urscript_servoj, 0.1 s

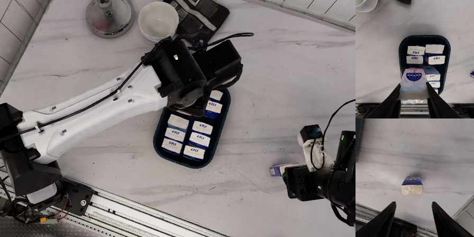R joints 5 77 59 -63 -3 -21, 248 -270 117, 15 8 -99, 46 -89 0, 68. L joints -42 115 110 -79 -7 -43, 318 46 156, 16 1 -99, 1 -100 -1, 44. Camera 145 0 751, 20 7 -98, 34 -94 0
servoj([0.0951, 1.3500, 1.0230, -1.0928, -0.0602, -0.3657]) # right
rq_move(61) # right
servoj([-0.7354, 2.0145, 1.9188, -1.3705, -0.1197, -0.7453]) # left
rq_move(131) # left

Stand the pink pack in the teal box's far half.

rq_move(59) # right
servoj([-0.7278, 2.0320, 1.9474, -1.3928, -0.1124, -0.7315]) # left
rq_move(148) # left
